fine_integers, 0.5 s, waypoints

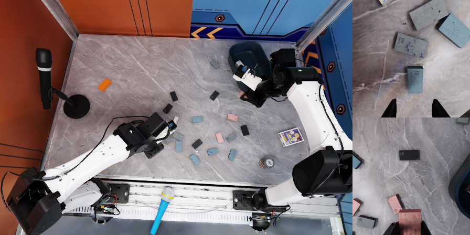R 386 -230 147, 21 33 -92, 81 -59 -3, 23. L 195 112 68, 12 -15 -98, -79 -62 0, 40. Camera 67 18 818, 31 2 -95, 5 -100 0
38648,-23019,14741,-25840,-13107,-4993,2265,19547,11227,6795,27350,-13341,2643,4012

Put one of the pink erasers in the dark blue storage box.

50330,-29568,14054,-30376,-1474,-6593,1194,19224,11388,6625,27526,-13405,2323,3972
